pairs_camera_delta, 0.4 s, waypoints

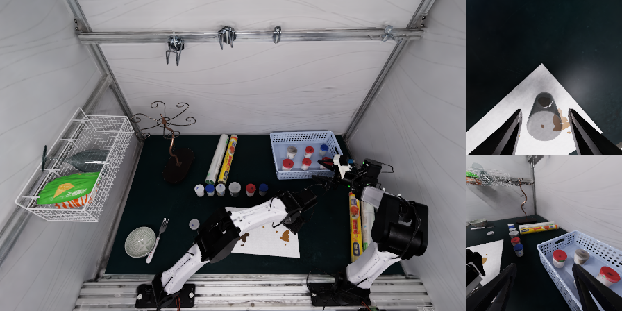R 352 58 888, -87 -32 38, 49 -68 54, 82. L 225 266 883, 21 43 88, 69 57 -45, 69. Camera 905, -1 -62 -78

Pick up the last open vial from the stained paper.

R: grip=+1 | L: position x=+0 y=-3 z=-4 rotation rx=+0.2 ry=+0.4 rz=-0.3 grip=+1
